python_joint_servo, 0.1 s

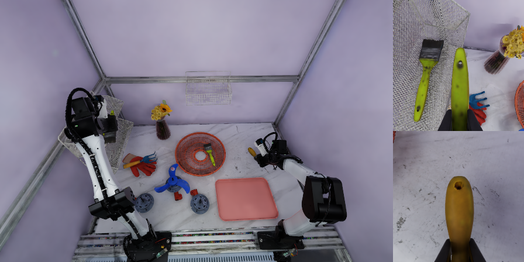R joints -4 93 55 -17 -18 -23, 401 -279 78, 56 27 -78, 42 -91 -1, 20. L joints 27 101 132 -74 12 11, 394 465 389, 74 14 -66, 18 -98 0, 16. Camera -109 88 906, 66 -1 -75, -1 -100 0
right.servo_j([-0.075, 1.623, 0.962, -0.300, -0.318, -0.406])
right.gripper.move(0.020)
left.servo_j([0.471, 1.764, 2.311, -1.290, 0.210, 0.190])
left.gripper.move(0.016)

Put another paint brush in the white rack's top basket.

right.gripper.move(0.000)
left.servo_j([0.580, 1.817, 2.348, -1.174, 0.375, 0.261])
left.gripper.move(0.000)
